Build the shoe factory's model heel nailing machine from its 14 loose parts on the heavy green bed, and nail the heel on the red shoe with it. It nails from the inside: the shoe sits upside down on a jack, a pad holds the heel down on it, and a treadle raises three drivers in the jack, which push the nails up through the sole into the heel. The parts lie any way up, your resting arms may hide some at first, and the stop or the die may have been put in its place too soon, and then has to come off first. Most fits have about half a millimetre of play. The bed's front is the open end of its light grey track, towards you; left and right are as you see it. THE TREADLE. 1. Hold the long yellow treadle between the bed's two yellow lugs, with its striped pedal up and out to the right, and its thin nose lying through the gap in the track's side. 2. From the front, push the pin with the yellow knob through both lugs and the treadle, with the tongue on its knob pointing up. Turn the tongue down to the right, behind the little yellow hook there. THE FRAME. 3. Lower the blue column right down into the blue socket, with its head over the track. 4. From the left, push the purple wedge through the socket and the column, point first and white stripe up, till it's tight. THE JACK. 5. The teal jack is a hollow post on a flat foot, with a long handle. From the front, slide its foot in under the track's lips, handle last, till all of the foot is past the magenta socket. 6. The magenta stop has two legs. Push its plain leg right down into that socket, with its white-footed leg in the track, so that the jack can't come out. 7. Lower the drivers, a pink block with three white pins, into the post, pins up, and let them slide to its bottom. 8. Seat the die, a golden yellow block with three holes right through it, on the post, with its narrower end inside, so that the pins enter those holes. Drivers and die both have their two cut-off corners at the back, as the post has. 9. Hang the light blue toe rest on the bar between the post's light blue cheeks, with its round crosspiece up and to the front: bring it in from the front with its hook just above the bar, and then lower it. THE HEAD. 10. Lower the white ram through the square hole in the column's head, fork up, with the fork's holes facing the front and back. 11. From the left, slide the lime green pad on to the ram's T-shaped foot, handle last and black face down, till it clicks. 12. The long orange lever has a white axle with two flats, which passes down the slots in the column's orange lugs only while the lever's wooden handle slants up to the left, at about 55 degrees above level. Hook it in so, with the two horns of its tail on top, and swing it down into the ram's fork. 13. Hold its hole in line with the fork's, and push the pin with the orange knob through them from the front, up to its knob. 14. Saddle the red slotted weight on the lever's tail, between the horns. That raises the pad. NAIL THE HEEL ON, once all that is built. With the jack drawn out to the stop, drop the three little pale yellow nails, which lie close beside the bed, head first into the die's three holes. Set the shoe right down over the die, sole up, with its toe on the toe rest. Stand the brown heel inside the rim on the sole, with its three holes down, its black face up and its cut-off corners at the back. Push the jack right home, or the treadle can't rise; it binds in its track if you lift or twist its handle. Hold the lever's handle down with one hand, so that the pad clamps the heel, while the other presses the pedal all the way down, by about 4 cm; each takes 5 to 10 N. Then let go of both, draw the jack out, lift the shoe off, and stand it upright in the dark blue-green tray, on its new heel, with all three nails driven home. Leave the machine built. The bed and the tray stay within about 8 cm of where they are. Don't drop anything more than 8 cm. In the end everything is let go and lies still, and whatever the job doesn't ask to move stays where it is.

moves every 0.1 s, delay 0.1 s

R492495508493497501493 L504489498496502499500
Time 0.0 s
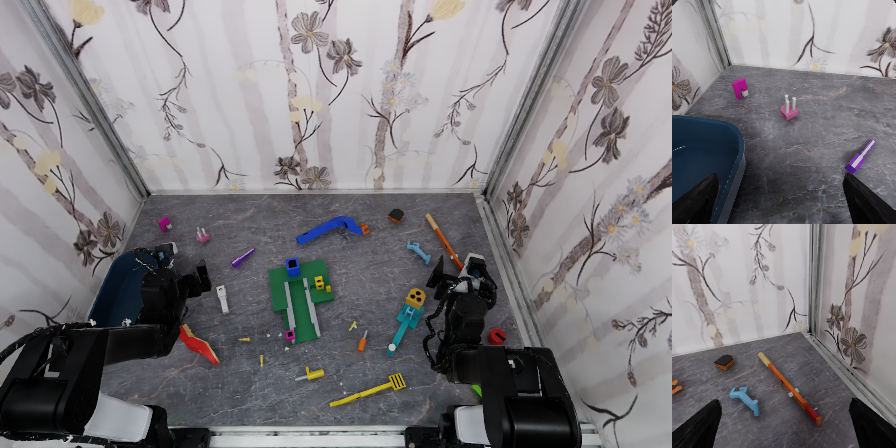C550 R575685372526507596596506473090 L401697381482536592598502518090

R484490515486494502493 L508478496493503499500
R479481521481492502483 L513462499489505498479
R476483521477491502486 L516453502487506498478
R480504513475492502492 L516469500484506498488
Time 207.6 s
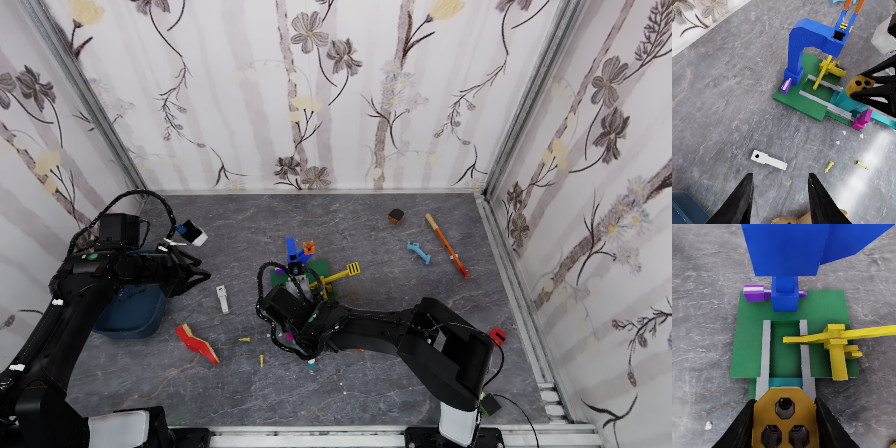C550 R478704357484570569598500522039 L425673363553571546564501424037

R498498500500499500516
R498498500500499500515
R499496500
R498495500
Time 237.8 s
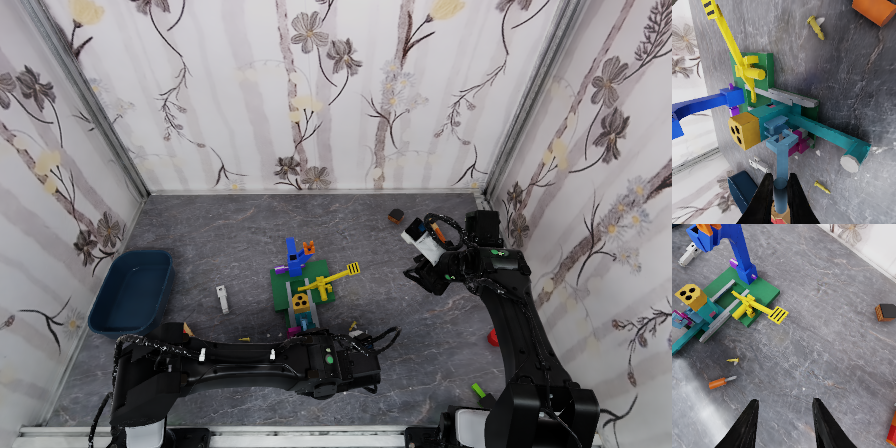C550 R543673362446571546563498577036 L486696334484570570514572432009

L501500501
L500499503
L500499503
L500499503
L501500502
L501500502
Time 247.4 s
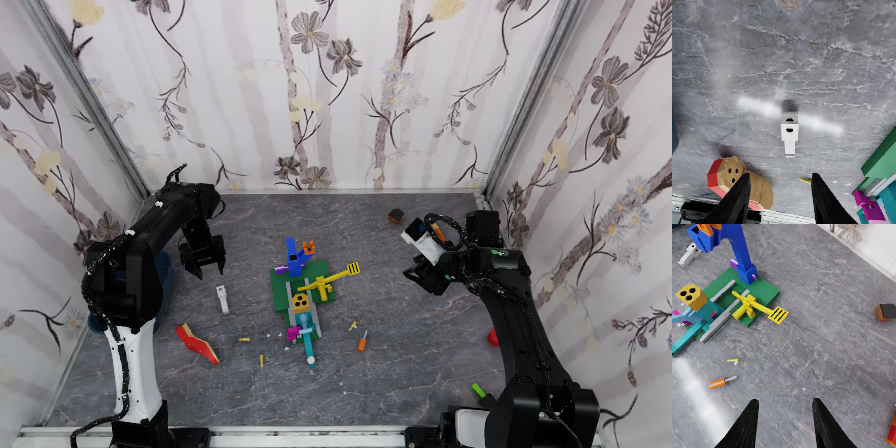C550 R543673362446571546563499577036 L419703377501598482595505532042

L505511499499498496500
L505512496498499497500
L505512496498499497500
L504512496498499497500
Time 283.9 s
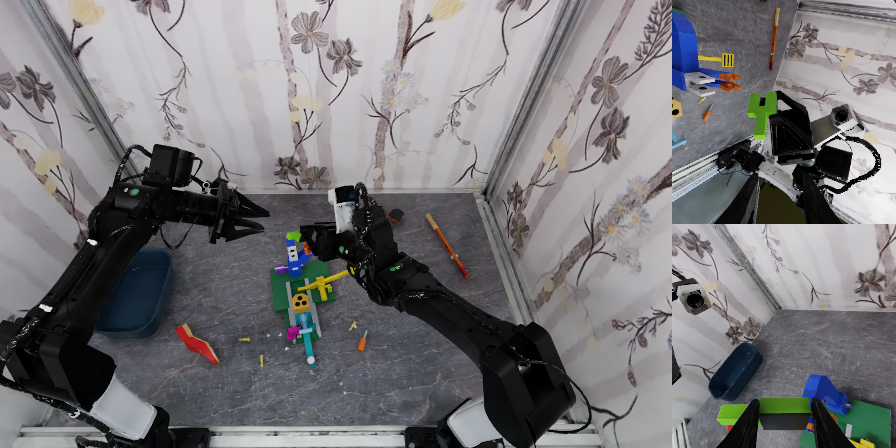C550 R485655376427526563566550556035 L464641369587547516541414530029

R494470503509499506490
R497480502506499504490
R499491501503500502490
R500498500
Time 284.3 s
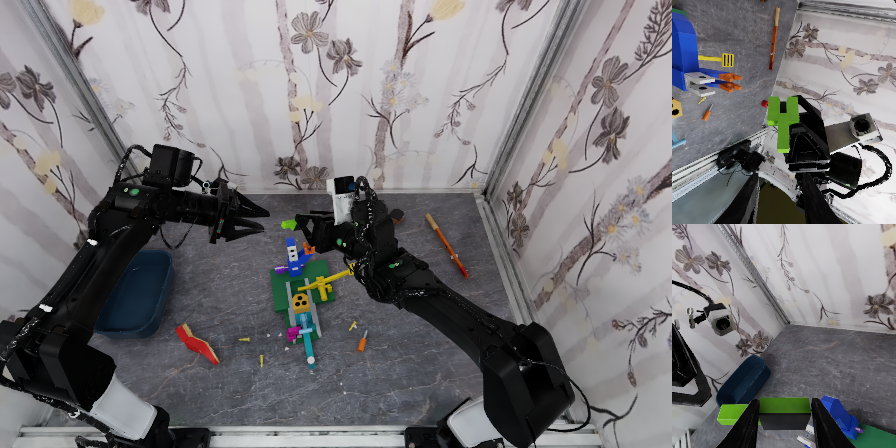C550 R483647377425517564563549561035 L464641369587547516541414530029

hold
hold
R501502500
R501502500
R501502500
R501502500
R501502500
hold
R500502500
hold
hold
R500502500
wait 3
L508501501
L515502502501501501500
L515502502
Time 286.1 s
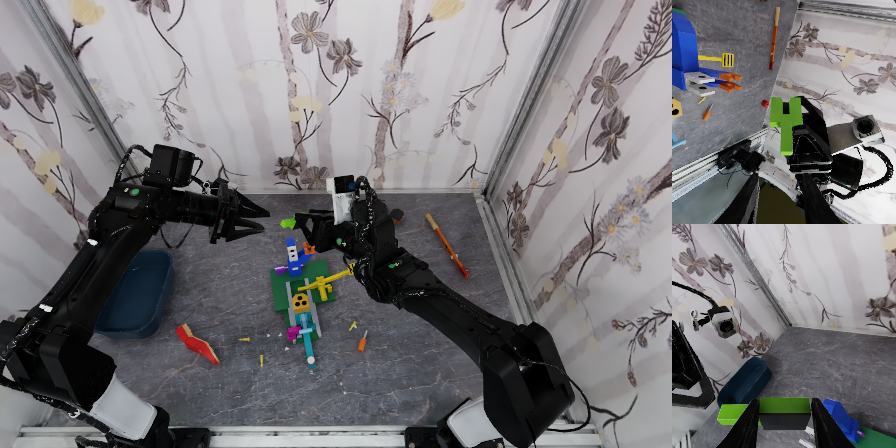C550 R483647377425516564562549561035 L465641368587547515541414530029

L515504505
L512506509
L512507509
L512507509
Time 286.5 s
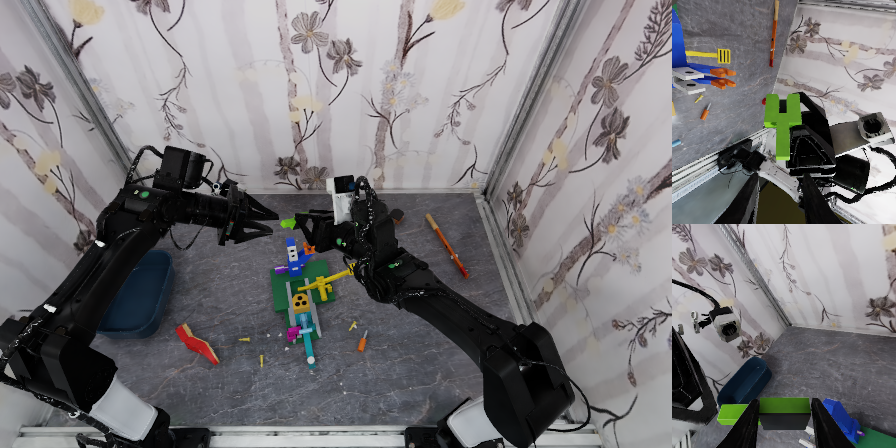C550 R483647377425516564562549561035 L469642368587548514542414528029

L509505509
L509505509
L509506510
L509507509
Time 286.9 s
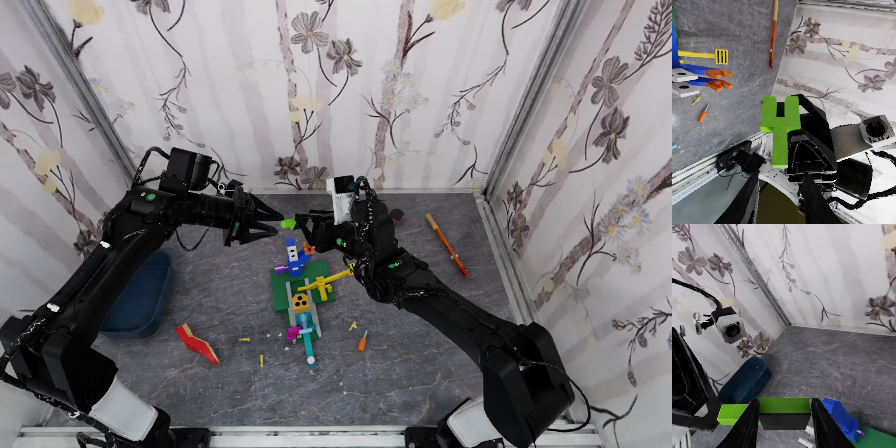C550 R483647377425517564563549561035 L471643368587547515542414528029

L508507509
L507507509
L506507509
L506507509
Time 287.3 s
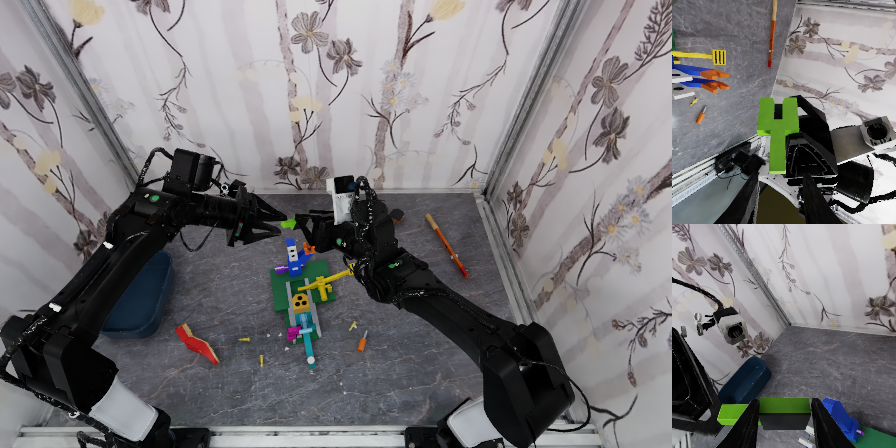C550 R483647377425517564563549561035 L473643368587547515542414528029

L505507509
L505507508
L505507508
L504507508
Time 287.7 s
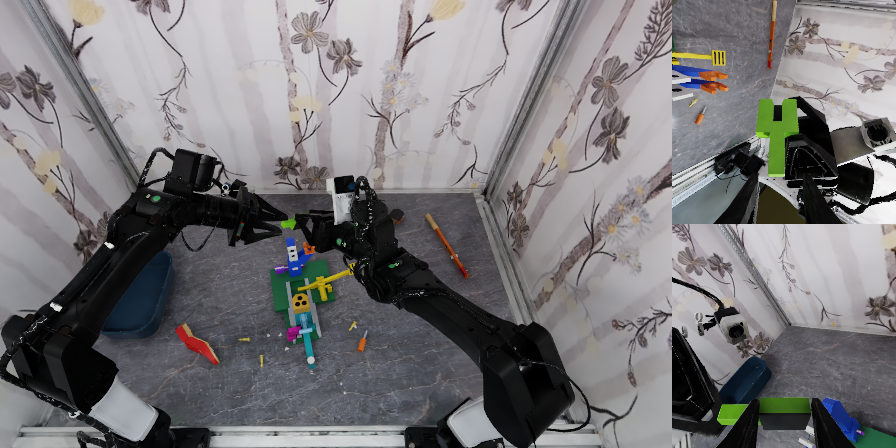C550 R483647377425517564563549561035 L473643368587547515542414528029

L503506507
L502503505
L501500502
hold
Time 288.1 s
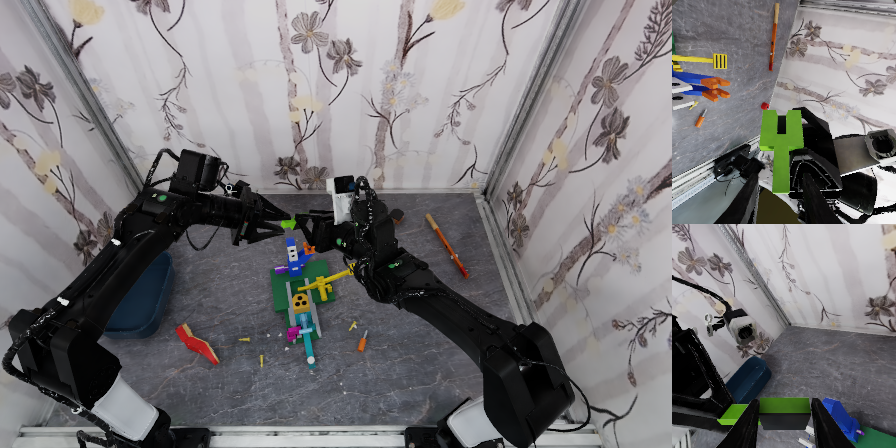C550 R483647377425517564563549561035 L474645370587548515542414529029

hold
hold
L500499499500500500471
L500499499500500500471
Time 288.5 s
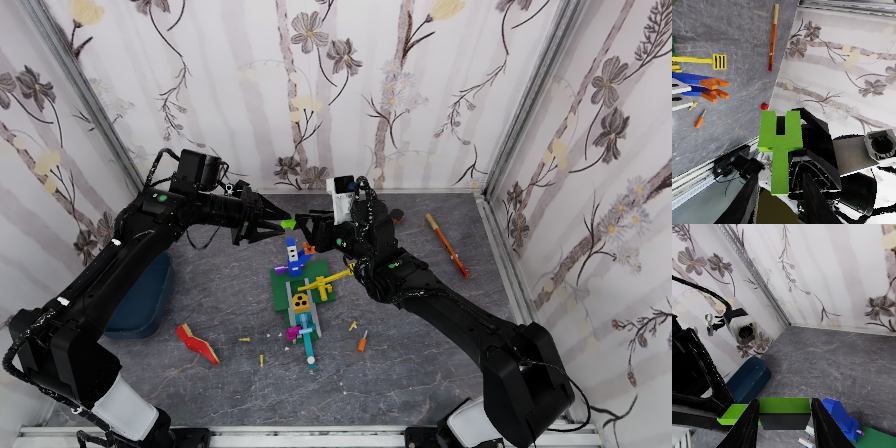C550 R483647377425517564563549561035 L474645370587548516542414529020

L500499499500500500489
L500499499500500500490
L500499499500500499490
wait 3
L500498499
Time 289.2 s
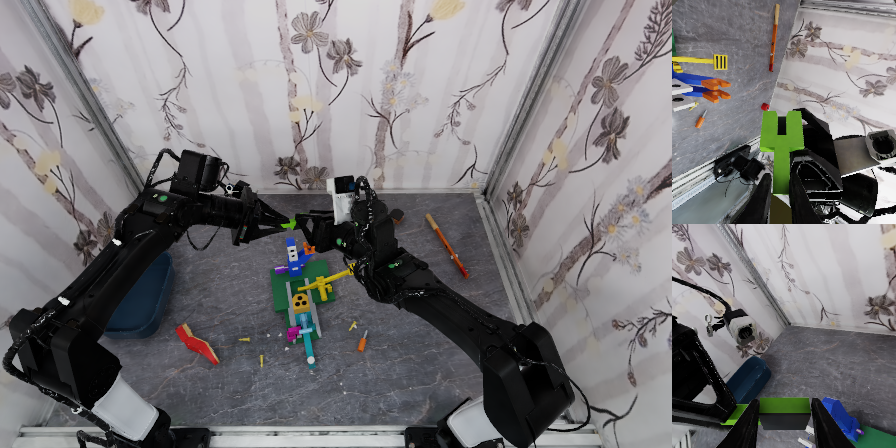C550 R483647377425517564563549560035 L474645371586548516542414529011

L500497499
L500497499
L500497499
L500497499
L500497499
L500497499
L500497499
L500497499
L500497499
L500497499
L500497499
L500497499
L500497499
L500497499
L500498499
L500498499
L500498500
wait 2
R501500500500500500514
R500500500500500500514
R501500500500500500513
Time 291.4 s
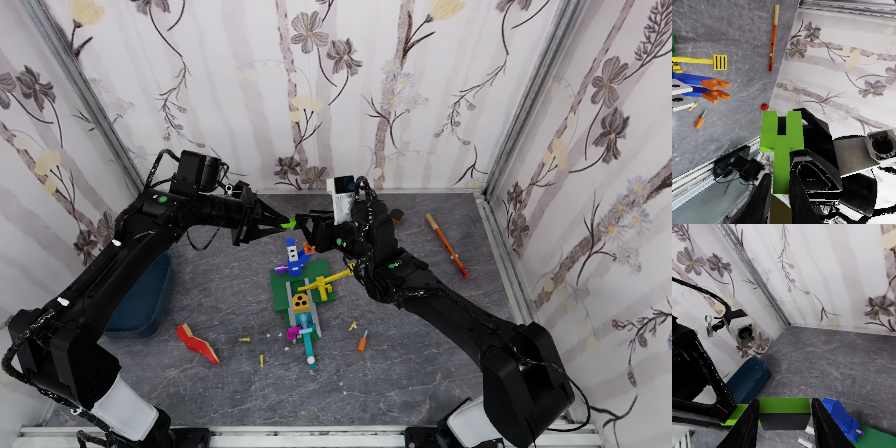C550 R483647377425517564563549561041 L474645370587547516541414530011

hold
L499502501
L499502501
R509500493 L499502501
R516498485 L499502501
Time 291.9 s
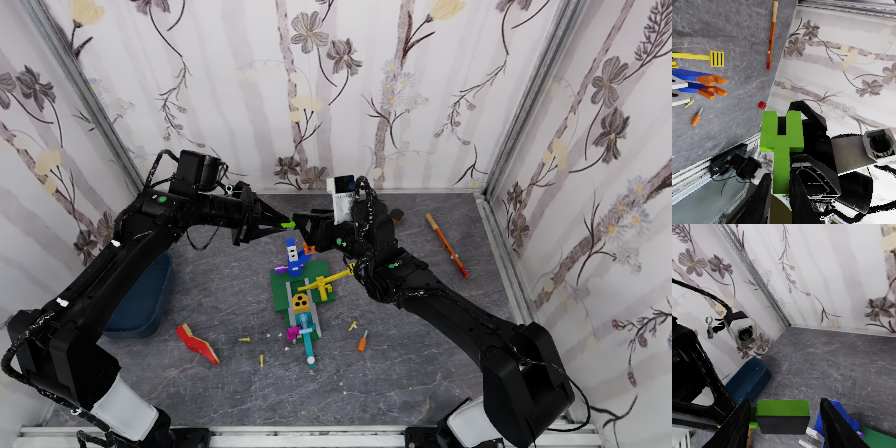C550 R483647378425516564563549561048 L474644370587546515541414530011

R528496477 L499502501
R536494472500500498500
R534496477
R536506488498502493500 L495504502505502503490
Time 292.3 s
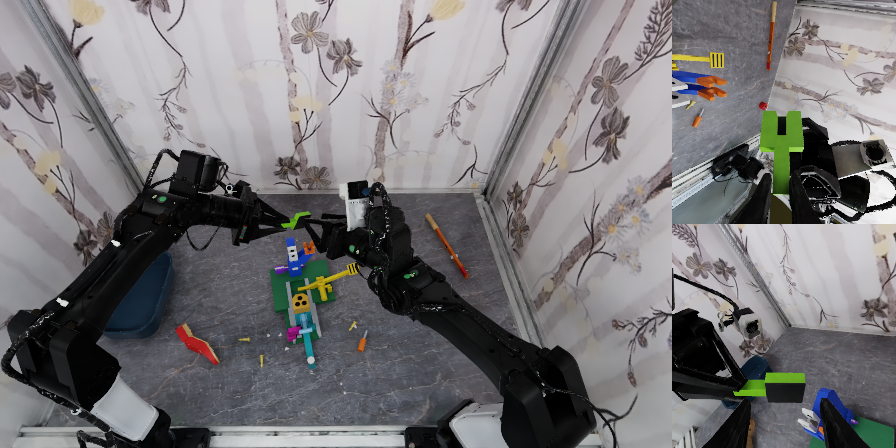C550 R491644372425514565563548561048 L474644370587546515541413529011

R537517498495504489500 L489506502510504504490
R541525503494506486500 L486508502513506504490
R541528507493506484500 L483511504515506505490
R540526510493505483500 L482514502515507505490
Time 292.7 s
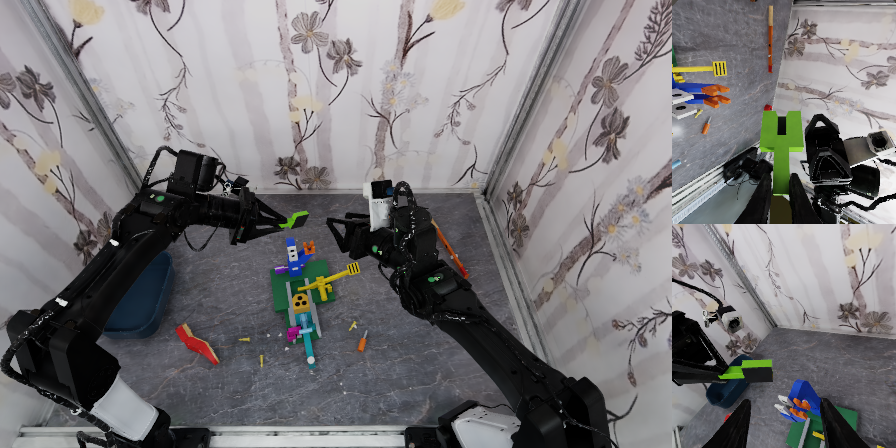C550 R503644372431519570570543557048 L472645371587547517544412518011

R539525514493505483500 L483517500515509505490
R537521516494505483500 L483519498514509505490
R536520517493504483500 L483520498514510504490
R535523517492504484500 L484520497514510504490
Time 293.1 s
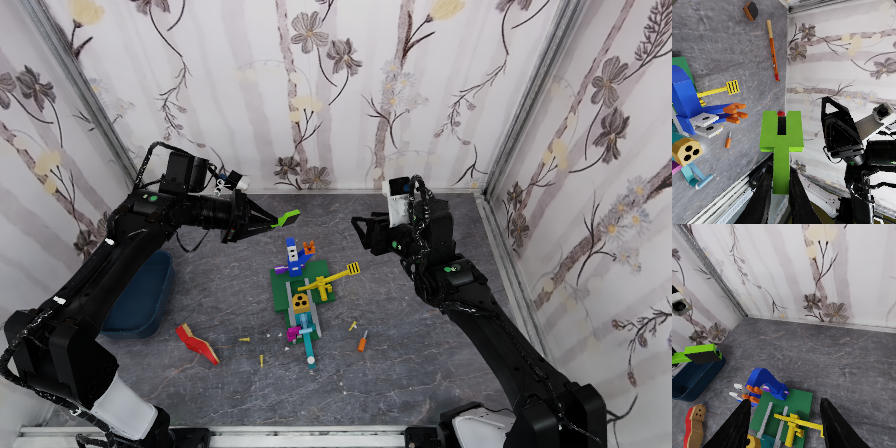C550 R516650378441532574580534549048 L467648373585549519550413500011

R537523517492504484500 L484520496515510504490
R536524516491503485500 L485519496515511504490
R537523516491503485500 L485518496515511504490
R537523515491502486500 L485518496516511503490
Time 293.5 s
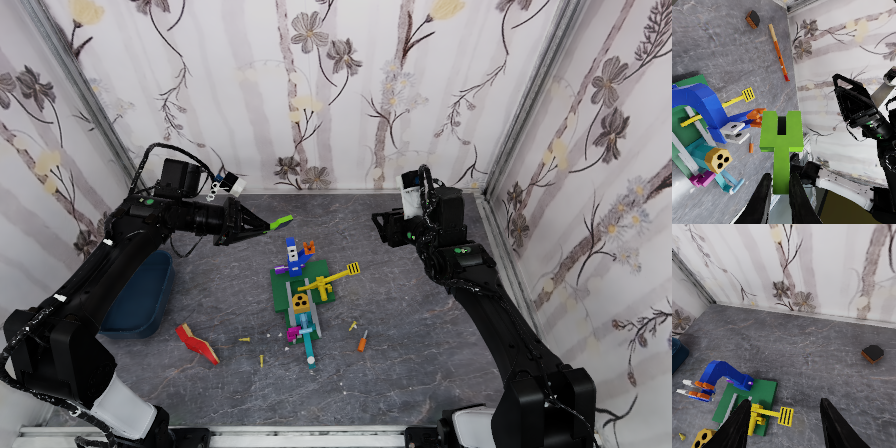C550 R528655385452544576588524542048 L462653374584550519553417482011

R537523513490502487500 L485521495515511503490
R538524511490502487500 L486522495514511503490
R538525510489501488500 L487519496516511503490
R538526509489501489500 L487519496516511503490
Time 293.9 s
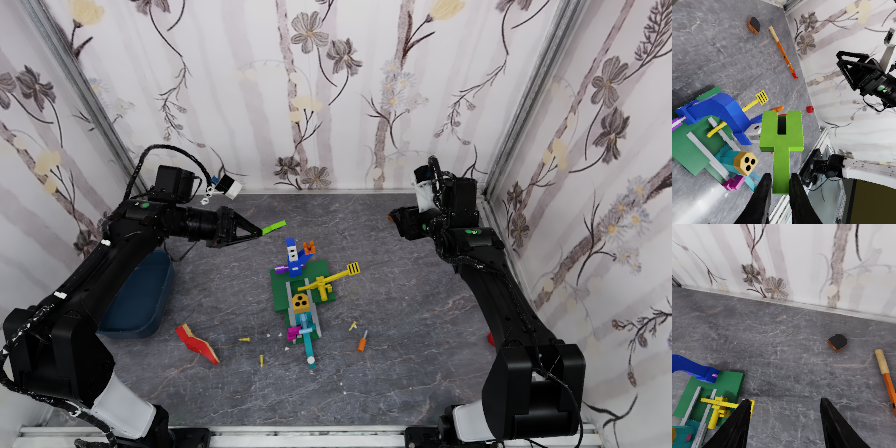C550 R540661392462555574592515536048 L457658375584551520554424464011

R538526509488501489500 L487521495515511503490
R537527507488501490500 L487520496516511502490
R538528505488501490500 L488520496516511502490
R538529504488501491500 L489520495516511502490
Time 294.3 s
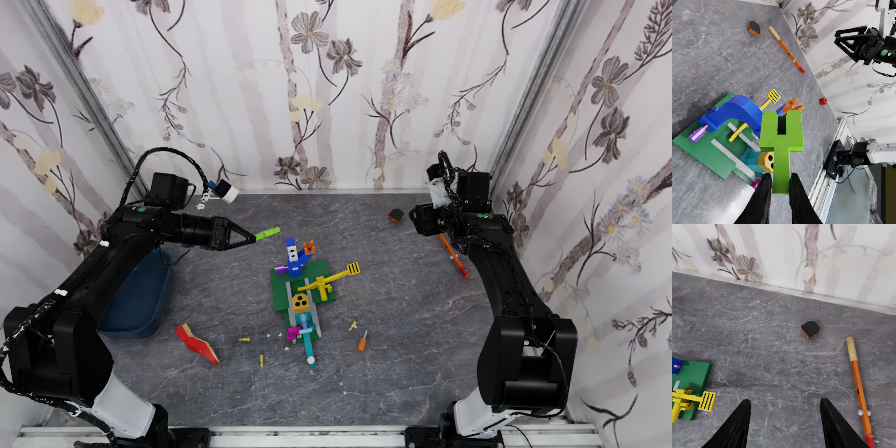C550 R553668397469564570594508533048 L453663375583551520553434448011

R538531503487500492500 L489520495516511502490
R538531503487500492500 L490520495517511502490
R537532501487500493500 L490521495516510501490
R535533500487500493500 L490521494516511501490
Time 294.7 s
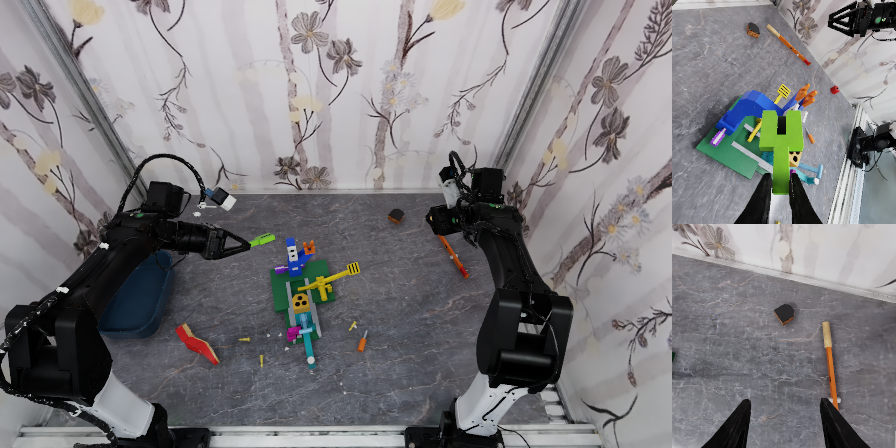C550 R565676401476572565595503531048 L449669375583552521550446433011

R534535499487499494500 L491520494517511501490
R533536499488499495500 L491519494517511501490
R531538498488499496500 L493522493516511501490
R529540498488499497500 L493523493516511501490
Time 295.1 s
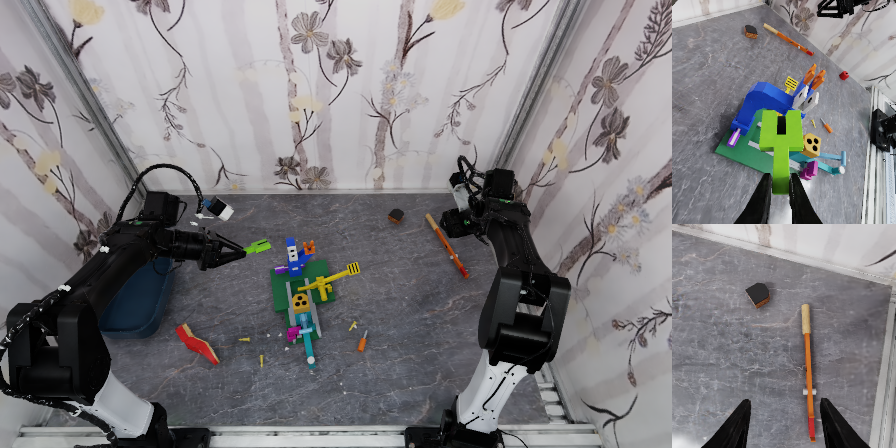C550 R576685404481579559595500531048 L446674374583551522545460420011

R525538498489499497500 L494523493516510501490
R520541500490499498500 L495526492517511502490
R515543501491499499500 L496529492518512502490
R510534501493499499500 L498524493515510501490
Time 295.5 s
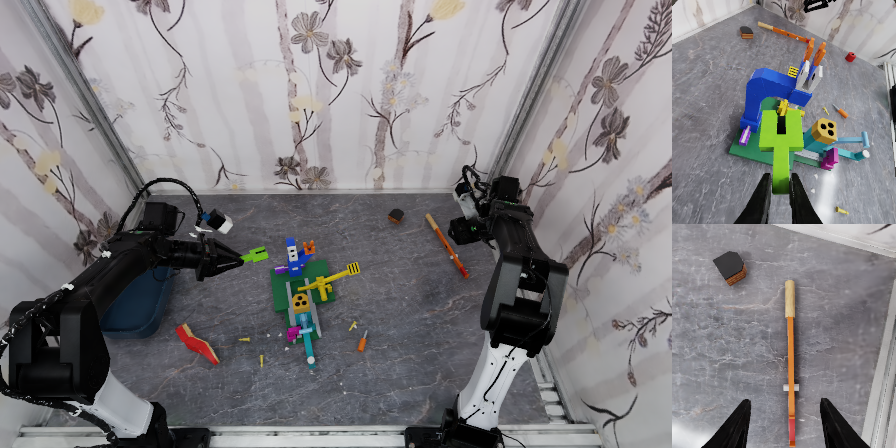C550 R584697405484584552595499531048 L444680373583551522538477411011

R506531504496500499500 L503529493516511502490
R503527506 L507533493517512502490
R502522504 L508529493512510501490
R501519498496501501500 L514524497507507501490
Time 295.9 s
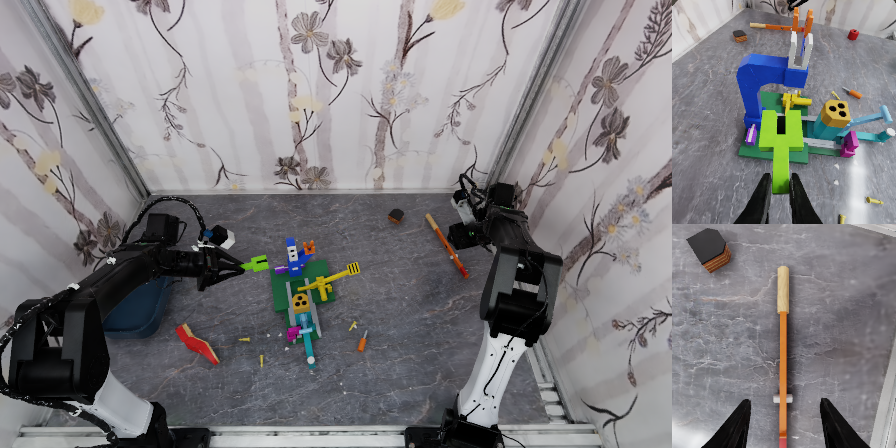C550 R586705408485584551595498532048 L443687372583550524530496405011

R500515493495501502500 L520518500504506500490
R499512491495501502500 L522519499501504500490
R499512491495501502500 L518521499
R498512490494501502500 L510521498495499500490
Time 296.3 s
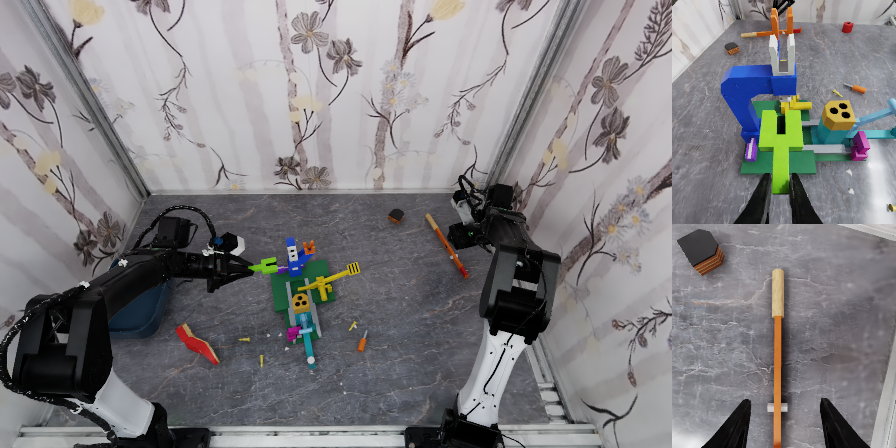C550 R586707409485584552595497532048 L449688373585548522522506403011

R498512490494501502500 L508519499494498501490
R498511491495500502500 L507518499493498501490
R499508492495500502500 L508518498493498501490
R498505494497500501500 L509518498493498501490
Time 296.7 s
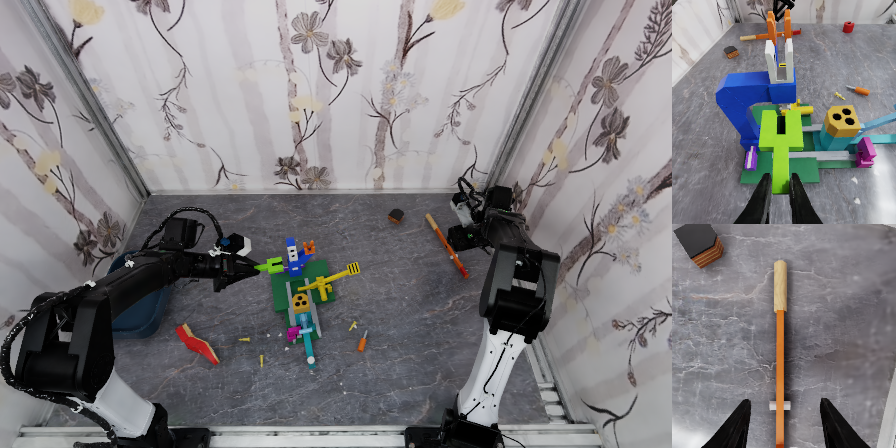C550 R586709408485585550595498532048 L452688374585547523521508403011

R498501497 L508518498493498501490
R499498500 L508518498492498501490
R500497500 L504519497492498501490
R500497501 L502518497492498501490
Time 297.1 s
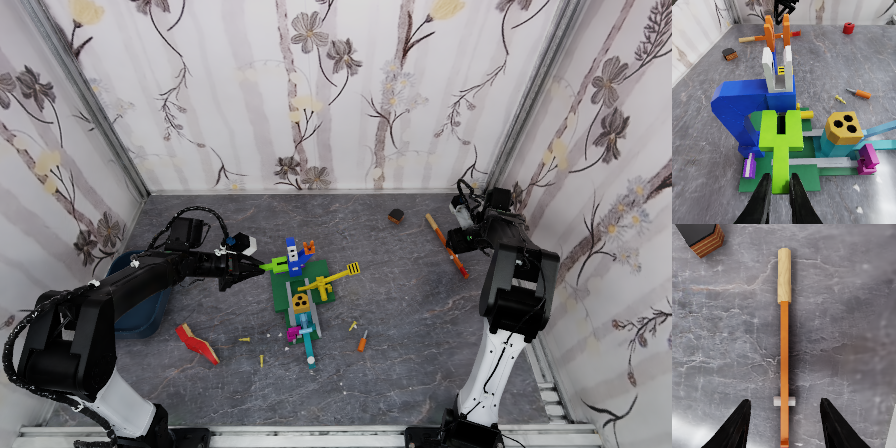C550 R585710407484586548595500532048 L455689374585547522521508403011

R500497501 L500517497493498500490
R500497501 L500517497493498500490
R500497501 L500517497493498501490
R500497501 L500517496493498501490
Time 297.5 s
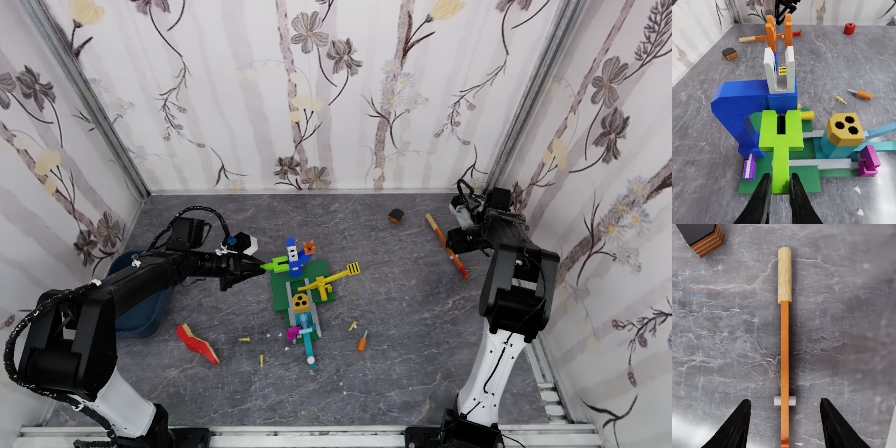C550 R585710407484586548595500532048 L455689374585547523522508403011

R500497501 L500516495494499501490
R500497501 L500510496496499501490
R500497501 L500504499
R500497501
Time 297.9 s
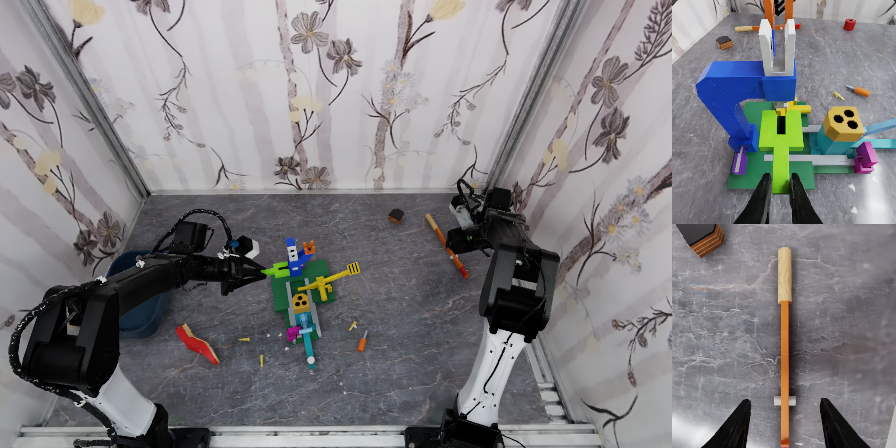C550 R585710407484586548595500532048 L455693373584549521523502403011

R500497501
R500498501
R501497501
R500498501
R500498501
R500498501
R500498501
R500498501
R500498501
R500498501
R500498501
R500498501
R500498501
R500498501
R500498501
R501498501 L502500501
R501498501 L504500501
L504500501
L503500502
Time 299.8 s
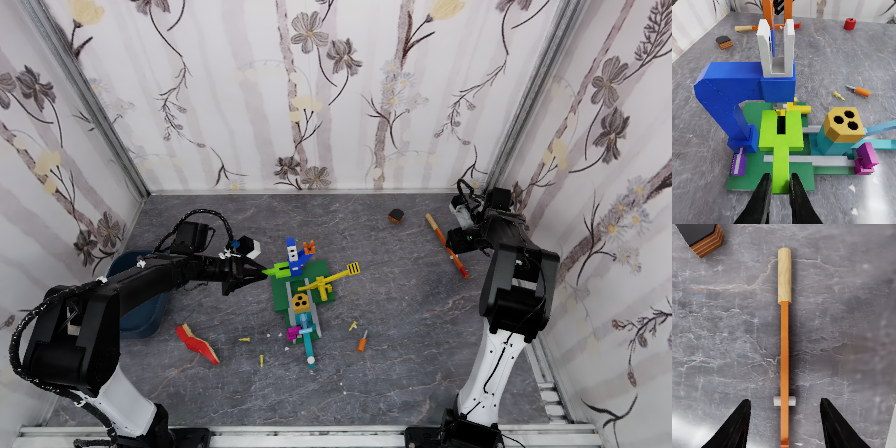C550 R585710407484586548595500532048 L456693373584550521523503403011

L501500502
L501500502
L501500502
L501500502
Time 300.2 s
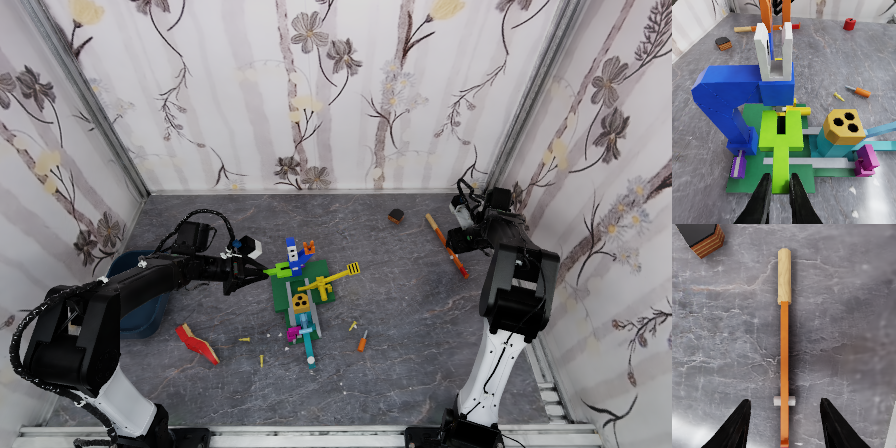C550 R585710407484586548595500532048 L457693373584550521522503403011

L501500502
L501500503
L501500502
L501500502
